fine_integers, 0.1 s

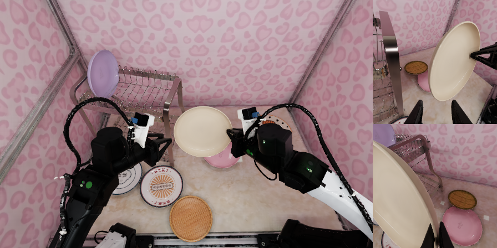R 276 -80 372, 81 46 -36, 43 -89 -16, 5. L 240 138 389, 65 -70 -29, -65 -71 27, 38. Camera -116 64 895, 64 0 -77, -1 -100 -1
27621,-7974,37219,-22832,-3910,-14948,533,23967,13800,38929,20401,-5623,13414,3828

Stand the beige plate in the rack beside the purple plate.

27581,-7961,37302,-22709,-3822,-14943,0,23662,13967,39257,20351,-5645,13497,3940
